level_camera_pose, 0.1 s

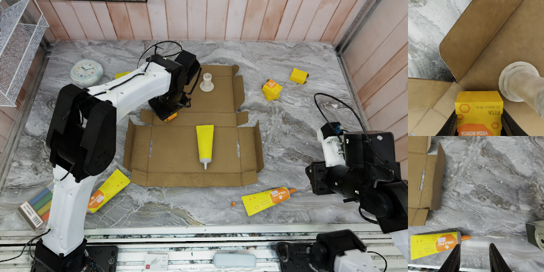R 289 563 198, -5 87 49, 99 -1 11, 34. L -100 674 432, -19 96 22, 76 0 65, 42. Camera 702, 3 89 45, 100 -3 0
R572641300495587549599499511034 L475668358481596522576500565042

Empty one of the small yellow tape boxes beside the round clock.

R572641300495587550599499511034 L475668358480596521576502565041
